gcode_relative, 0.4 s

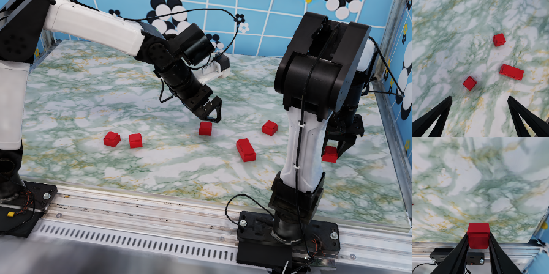R 197 -389 77, -1 0 -100, 0 -100 0, 30. L 275 -88 105, 38 -38 -85, -71 -70 -1, 92. Camera -537 -229 687, 76 13 -63, 17 -98 0

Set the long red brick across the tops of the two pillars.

T1 G91 G1 X0.0 Y-0.4 Z-0.1 A0.0 B0.0 C0.0 S0.0
T2 G91 G1 X-11.1 Y-43.2 Z-2.3 A2.8 B2.6 C-5.2 S92.4
